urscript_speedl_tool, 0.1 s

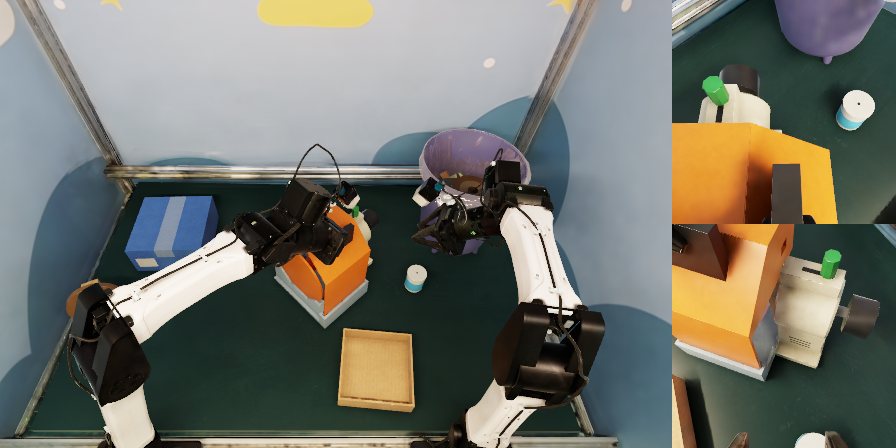R 190 631 512, -69 65 33, 43 0 90, 34. L 21 634 504, 55 64 55, 70 1 -71, 12. Camera 882, 1 76 64, 100 -2 0

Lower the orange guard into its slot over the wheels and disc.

speedl(in_tool([0.000, 0.000, 0.000, 0.00, 0.00, 0.00]), a=5) # right
rq_move(163) # right
speedl(in_tool([-0.017, -0.004, 0.006, 0.03, 0.02, 0.01]), a=5) # left
rq_move(255) # left
